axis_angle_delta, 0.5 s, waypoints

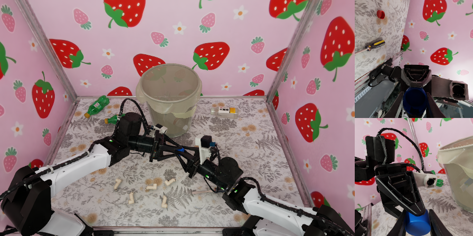R 234 -51 241, 61 79 5, 75 -56 -35, 33. L 238 -37 242, -7 -96 -27, 26 -27 93, 30. Camera -146 -43 875, 64 0 -76, -1 -100 -1

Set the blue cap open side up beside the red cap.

right position: -0.4 -1.3 -0.3; rotation: -0.54 0.30 -0.79 0.5; gripper: 4.5
left position: 0.1 0.7 -0.2; rotation: 0.50 -0.75 -0.43 2.4; gripper: 2.4
